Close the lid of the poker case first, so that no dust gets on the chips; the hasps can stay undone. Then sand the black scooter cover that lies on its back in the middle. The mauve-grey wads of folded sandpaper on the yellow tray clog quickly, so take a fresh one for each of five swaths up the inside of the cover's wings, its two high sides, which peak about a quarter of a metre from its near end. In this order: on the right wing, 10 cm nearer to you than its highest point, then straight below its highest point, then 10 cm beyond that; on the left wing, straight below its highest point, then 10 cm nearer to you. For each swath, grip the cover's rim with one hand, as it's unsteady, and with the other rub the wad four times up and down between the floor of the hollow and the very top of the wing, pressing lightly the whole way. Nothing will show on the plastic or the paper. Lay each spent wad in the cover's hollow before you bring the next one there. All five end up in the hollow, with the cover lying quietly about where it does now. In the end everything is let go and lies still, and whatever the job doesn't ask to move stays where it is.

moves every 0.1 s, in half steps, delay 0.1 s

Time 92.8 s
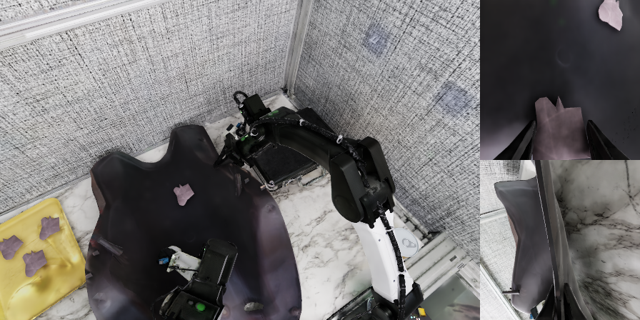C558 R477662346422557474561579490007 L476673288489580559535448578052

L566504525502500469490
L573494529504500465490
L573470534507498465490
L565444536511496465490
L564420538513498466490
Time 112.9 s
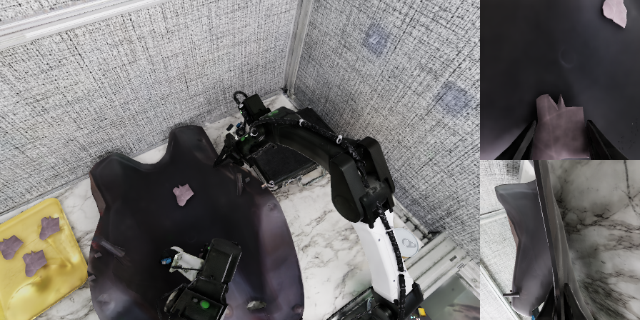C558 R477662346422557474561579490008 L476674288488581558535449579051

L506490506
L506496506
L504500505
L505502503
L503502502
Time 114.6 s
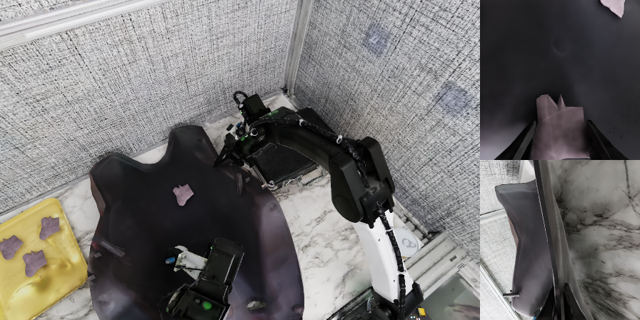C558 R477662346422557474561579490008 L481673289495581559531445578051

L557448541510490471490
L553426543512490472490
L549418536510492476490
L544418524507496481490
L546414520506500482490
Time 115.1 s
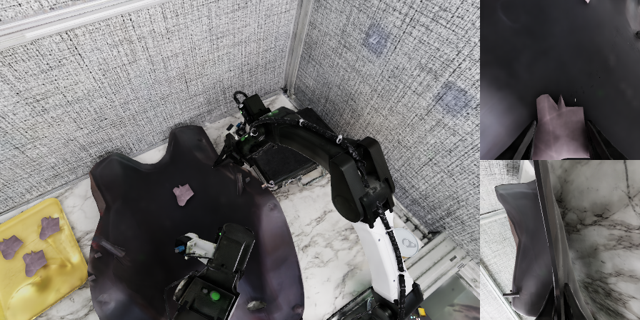C558 R477662346422557474561579490008 L490661297504575566519435574051

L548410517507504488490
L552402519511508490490
L557406517511510493490
L560414517509512496490
L554434515504512505490
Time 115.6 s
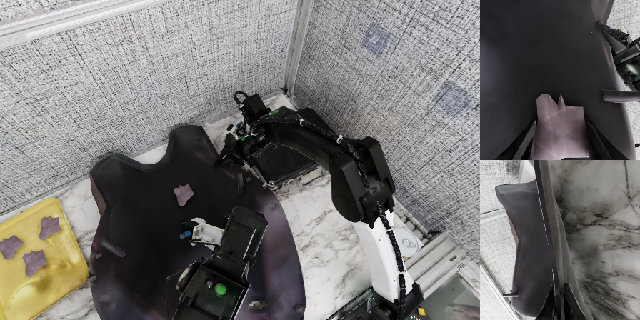C558 R477662346422557474561579491008 L497645301510571570517430569051

L546458513499512513490
L532488512493510524490
L526506511489508531490
L525504513491510534490
L529494515495512536490
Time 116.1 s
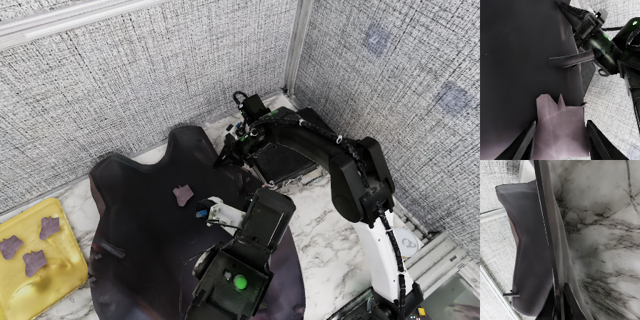C558 R477662346422557474561579491008 L507631305512568572526428564051

L524500514494514545490
L519510516493514552490
L478520498489504549490
L437524481487492546490
L426522475488486537490
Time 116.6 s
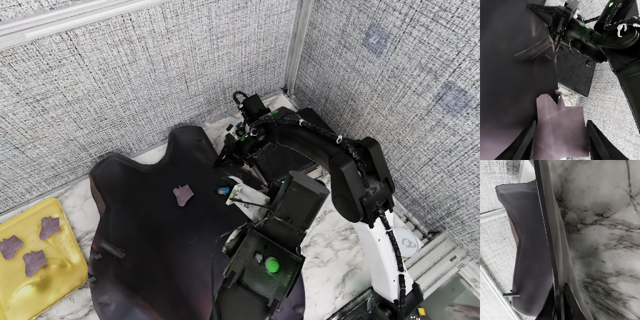C558 R477662346422557474561579491008 L512627308504569572546435560051

L442524480495482527490
L459522483505480519490
L473532486505482515490
L487532495506486510490
L477542491512486495490
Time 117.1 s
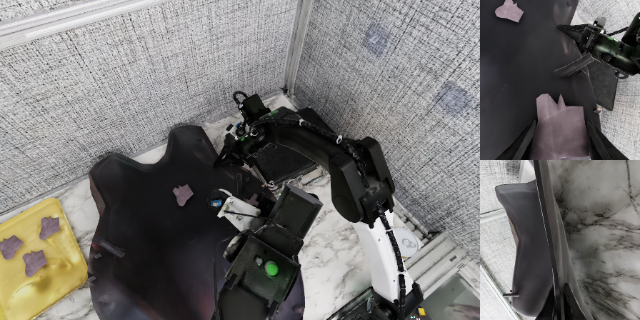C558 R477662346422557474561579491008 L504634304488572569551445566051

L460564481516484481490
L463564480511488481490
L468566488511490477490
L478550501518492469490
L478566494516494465490
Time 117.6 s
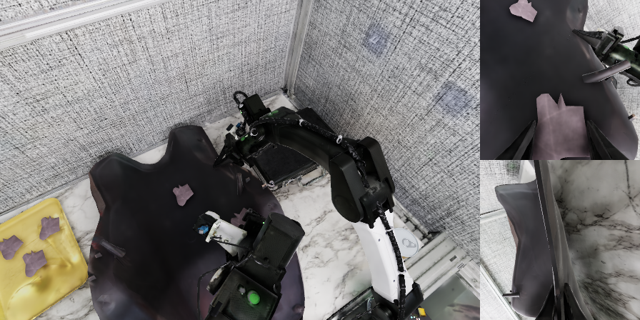C558 R477662346422557474561579491008 L498643299490566574542435564051

L479578492510496467490
L488582493506498471490
L487596490497498477490
L490592489494498483490
L495574497497498482490
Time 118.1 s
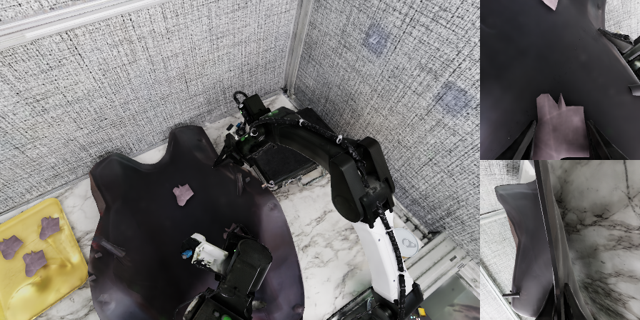C558 R477662346422557474561579491008 L493657294498564577530427561051

L488568500495496488490
L478572498492494493490
L467568497488492500490
L460566493484492504490
L454558487478492510490
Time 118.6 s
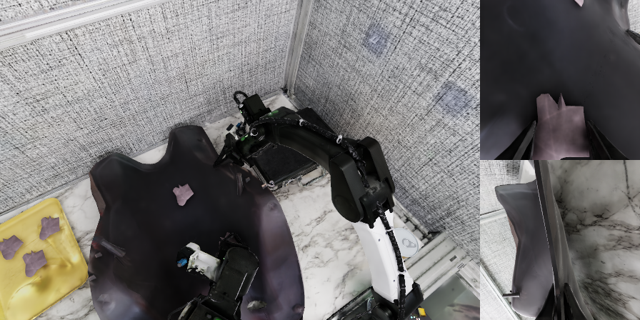C558 R477662346422557474561579491008 L489667293499566575526428564051

L449552479472496516490
L462546478475498515490
L467544473471502518490
L471538474469504517490
L472534477468504518490
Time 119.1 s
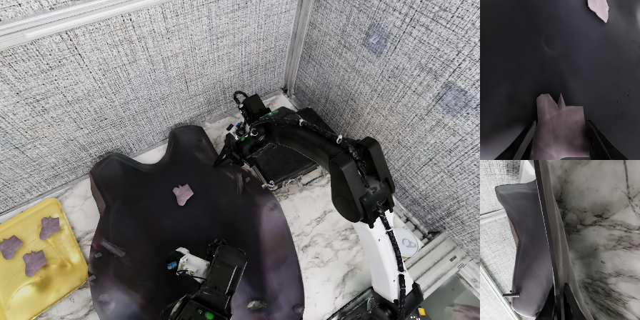C558 R477662346422557474561579491008 L481672290493574567529438573051

L477528484475504515490
L486508492484502511490
L491492499493500508490
L494490503497498505490
L494490506
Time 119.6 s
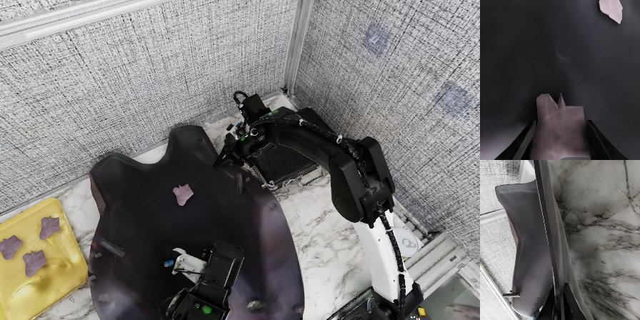C558 R477662346422557474561579490008 L479673288490579560534446577051

L495494504
L494494506
L494492506
L494492506
L494494506
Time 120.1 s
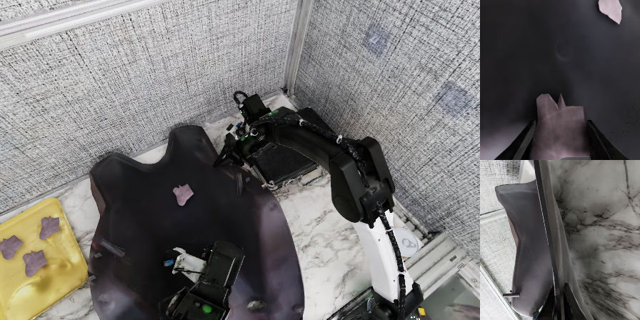C558 R477662346422557474561579490008 L479672288490580560534446577051

L494498503
L496502500
L496504500
L498504499
L500504500
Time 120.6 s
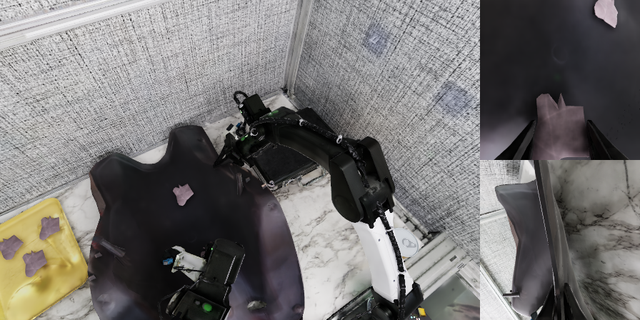C558 R477662346422557474561579490008 L478671288488579560534447578051

hold
hold
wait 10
L481482521496506511490
L461464542492512521490
L445466554488520532490
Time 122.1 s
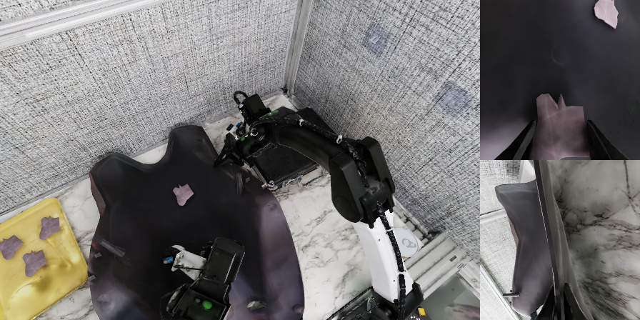C558 R477662346422557474561579490008 L477671290487579559535448578051

L438484547483524541490
L437510532474528548490
L437524528471530550490
L436520530471532550490
L434512533472532548490
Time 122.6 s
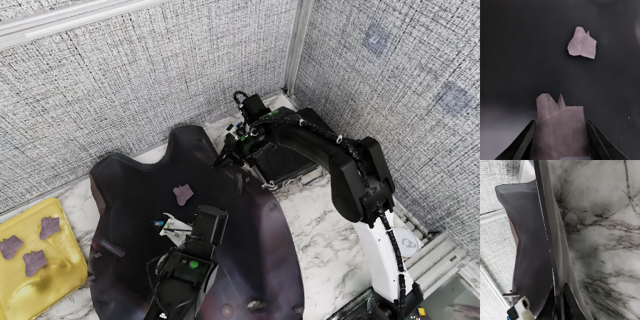C558 R477662346422557474561579490008 L466667303476580556555464575051

L433508535472532548490
L433508535472532548490
L434512533472532548490
L432514532470532547490
L432514532470532547490
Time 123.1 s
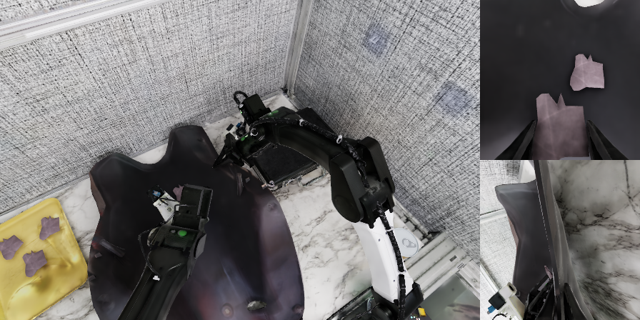C558 R477662346422557474561579490008 L453669312464579550573491567051

L435512531471530545490
L455508517478522533490
L461510514478520529490
L467512513480518526490
L468512518484516523490
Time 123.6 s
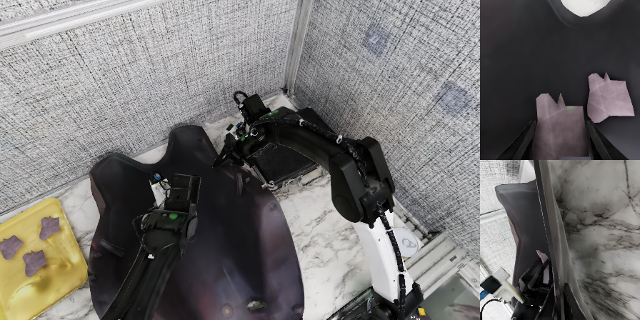C558 R477662346422557474561579490008 L443671319455576546582515556051

L471518513485510517490
L477520507487508513490
L484518507492506509490
L488518505493504508490
L489516507496504507490
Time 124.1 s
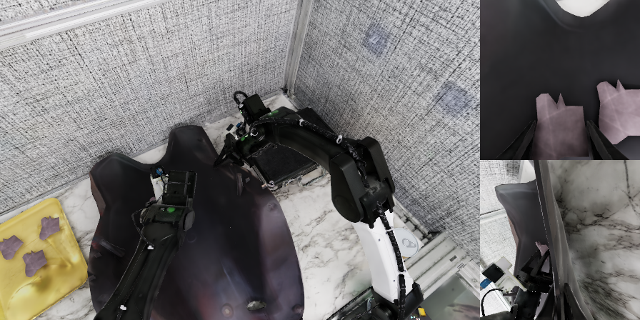C558 R477662346422557474561579490008 L439674322451575544583525549051

L489516510497502505490
L489514510
L490508508
L494502506
L495500504
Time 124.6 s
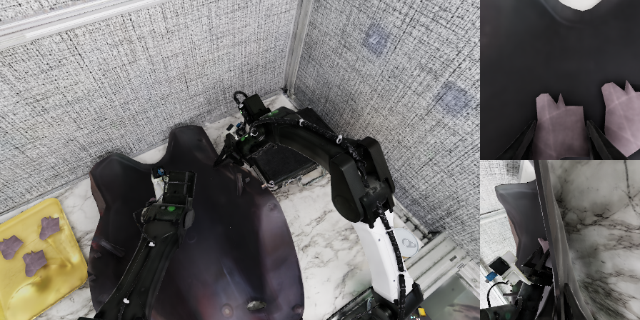C558 R477662346422557474561579490008 L438677323450575543583528548051

L497500505
L497500505
L497500505
L497500505
L498500503
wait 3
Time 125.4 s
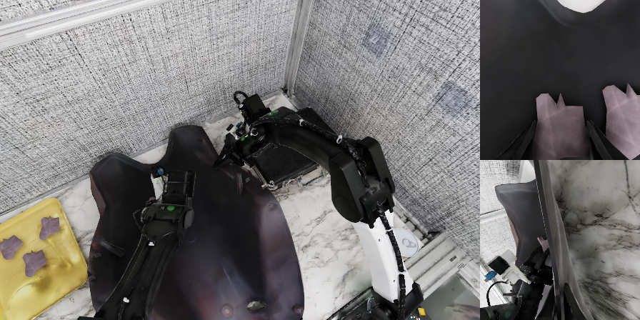C558 R477662346422557474561579490008 L437676323449575543583528548051

hold
L500500500500502500514
L500500500500502500512
L501468510509500501511
L501434517517500499500
L478396510518500497500
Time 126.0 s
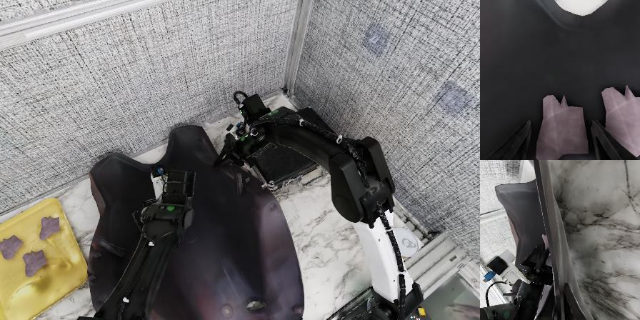C558 R477662346422557474561579490008 L437676324449574544583528548062

L455362501517500494500
L421342488518502492500
L438362487517502491500
L433374476515506490500
L446412470508508491500
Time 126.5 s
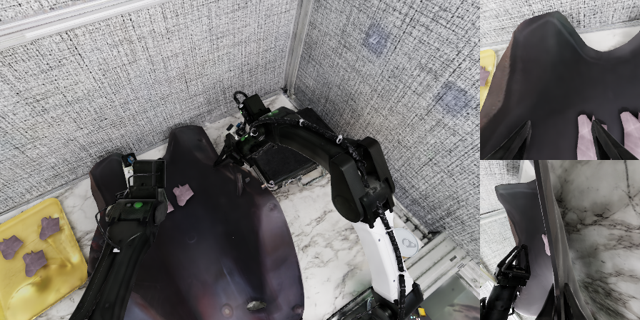C558 R477662346422557474561579490008 L424659324448570549581523553062

L449436465504510489500
L448444462503510488500
L463452469503510490500
L461450468505510491506
L461452463506510490506
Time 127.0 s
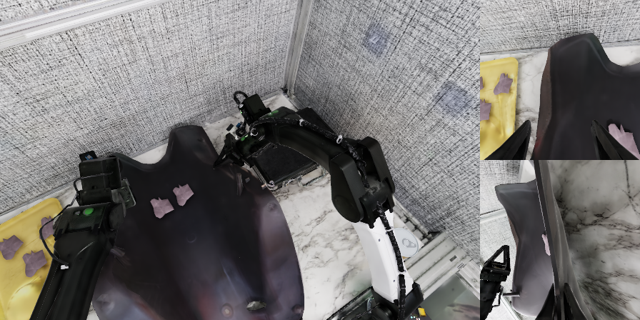C558 R477662346422557474561579490008 L409650319451571550582518554063

L451450462508510491500
L462452470510508492500
L457454470511508493500
L460460469514510492500
L451462464514510492500
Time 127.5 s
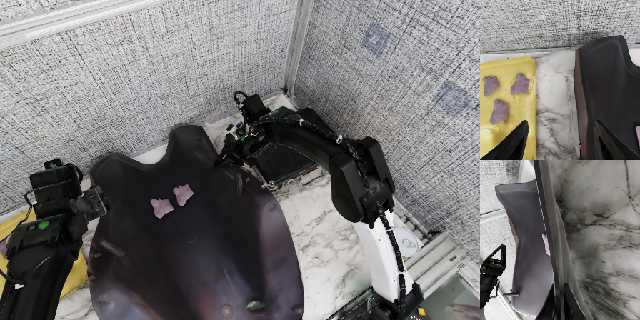C558 R477662346422557474561579490008 L396648312454573550583515554068

L462460473513508494500
L459464476515508495500
L460472477515510495500
L454482468513510494500
L467476478512510495500
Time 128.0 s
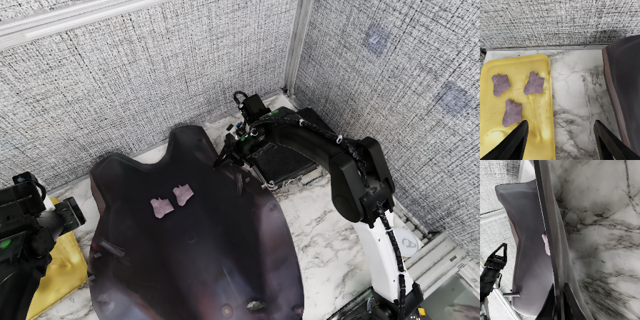C558 R477662346422557474561579490008 L384650305456574551583511555068

L465484477512510495500
L468492479514510496500
L463508476513512494500
L476500481512510495500
L472502484514510496500
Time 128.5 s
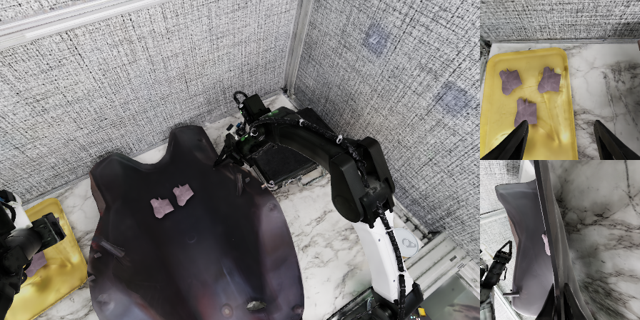C558 R477662346422557474561579490008 L372655298459576551583508555068

L474516485511510497500
L470532480510512494500
L478526487509510496500
L474538485508510495500
L479554485506510494500
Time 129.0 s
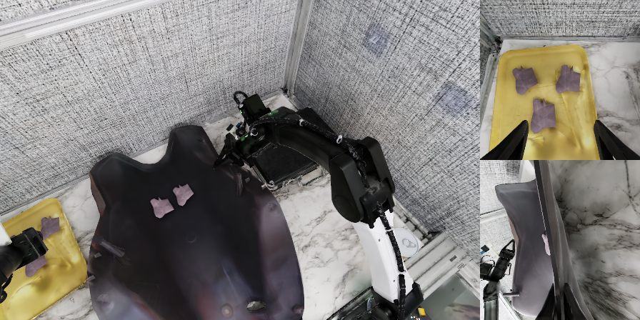C558 R477662346422557474561579490008 L362659291459574553583506556068

L480564483505512491500
L482560483504510493500
L489550491506510494500
L499540502506510497500
L506534510506510497500
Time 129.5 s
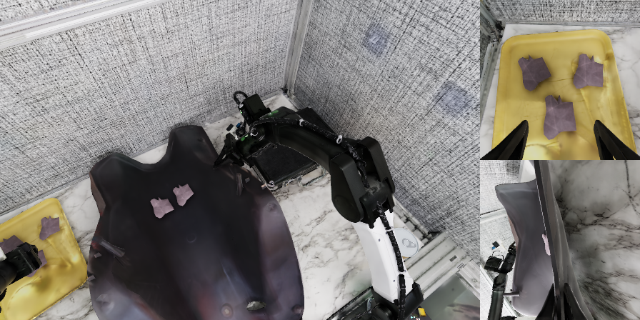C558 R477662346422557474561579490008 L356670286461575553583504556068

L507532509506510497500
L506530506506508494500
L508526502506508494500
L508524502505506496500
L510524503505508496500
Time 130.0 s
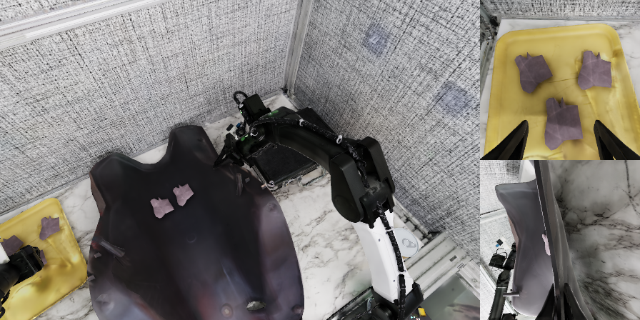C558 R477662346422557474561579490008 L354675286462575554583503555068

L510524503505508496500
L511524502503508495500
L512520503503506495500
L516514505503506495500
L518510506505506496500
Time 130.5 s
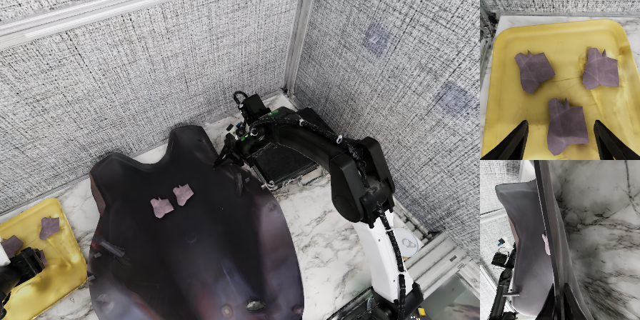C558 R477662346422557474561579490008 L353677286461575554584503555068

L518510506505506496500
L519510504504506493500
L518508506504506493500
L516506505503506495500
L512504503502504497500
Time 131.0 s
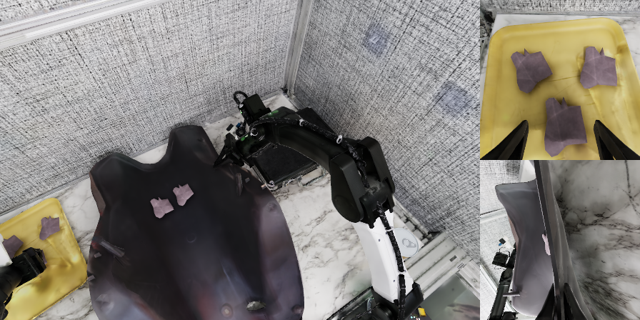C558 R477662346422557474561579490008 L353678286463575556584502554068

L508502502
L503496502
L501494503
L499496502
L499496502
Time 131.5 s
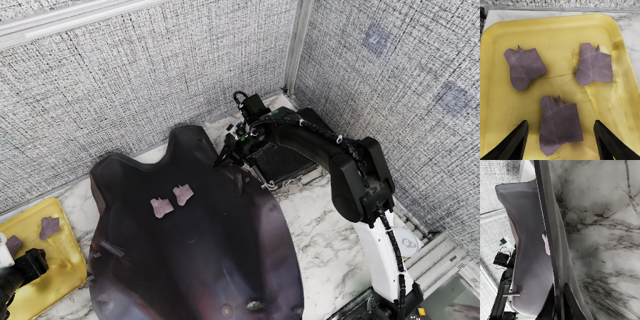C558 R477662346422557474561579490008 L355679286465575556585500552068

L499496502
L499496502
L497496501
L497496501
L497496501
hold
L498508503
L497518505
L497524505
L495532504
L497532501
L498532499
L500528500
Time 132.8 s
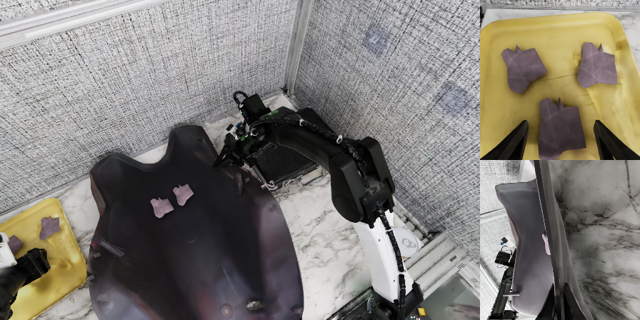C558 R477662346422557474561579491008 L354681287465574557585500552068

L500530500
L501534498
L501532494
L501528494
L502524492
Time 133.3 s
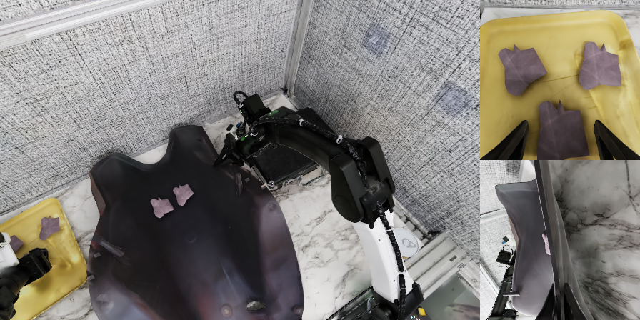C558 R477662346422557474561579491008 L353683288464573558585501552068

L503522495
L504524493
L504524493
L504522493
L503514495
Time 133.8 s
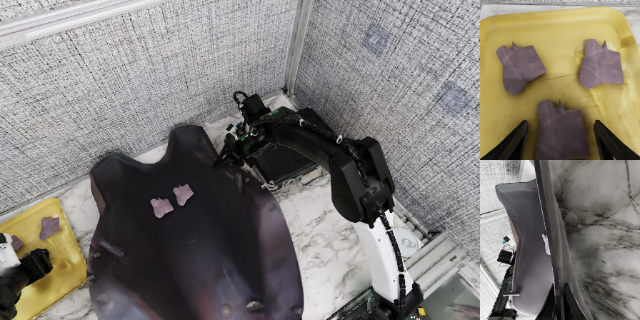C558 R477662346422557474561579491008 L354685288464574557585500552068

L501504498
hold
hold
L500500500500500500460
L500500500500500500460
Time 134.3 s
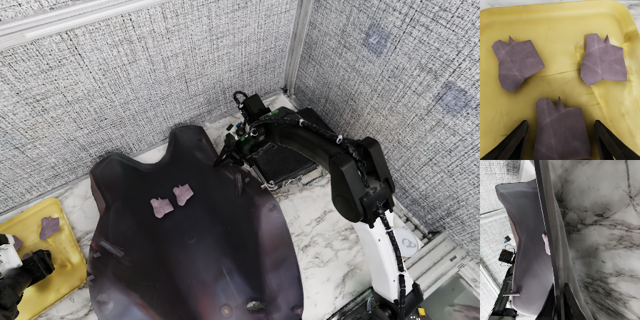C558 R477662346422557474561579491008 L354686287465574557585500552060

L518456506501498494460
L535412511503496490460
L562376520506492482460
L583342533511488481490
L558352532513490489490
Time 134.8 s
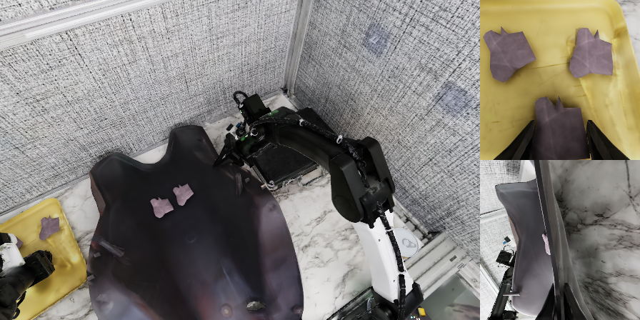C558 R477662346422557474561579491008 L360682288469578554584496554052

L561352531517486487490
L570364523516484481490
L589364518514482476490
L602348523517480475490
L577370520516486484490
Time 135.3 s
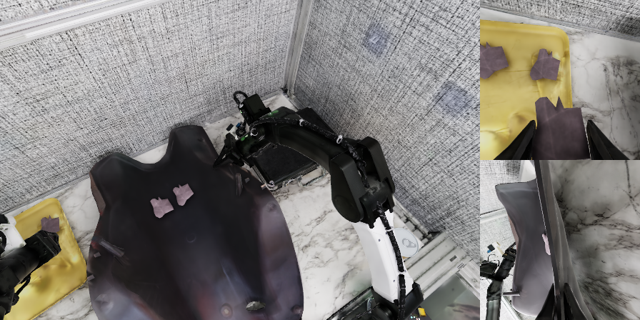C558 R477662346422557474561579491008 L375663294474578557579483559052

L577372515517484482490
L584380510515482479490
L602378512515480474490
L621366520518482473490
L591386512517486482490
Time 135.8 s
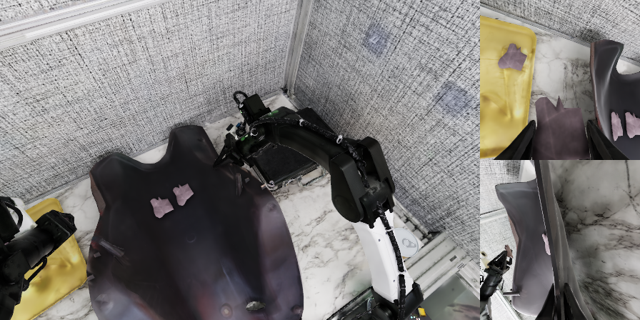C558 R477662346422557474561579491008 L393647300480577561571469563052

L574406504515486483490
L564426498510484483490
L569428501511482481490
L561426503513486487490
L570432507514490485490
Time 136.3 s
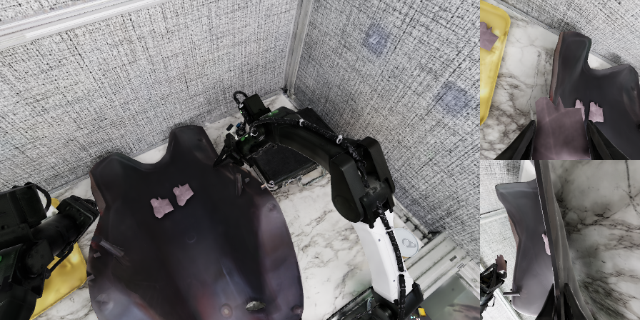C558 R477662346422557474561579491008 L410640304485577562563459566052

L570438507512488484490
L579444507511486481490
L562444504511488486490
L564458505509488484490
L561470503507486483490
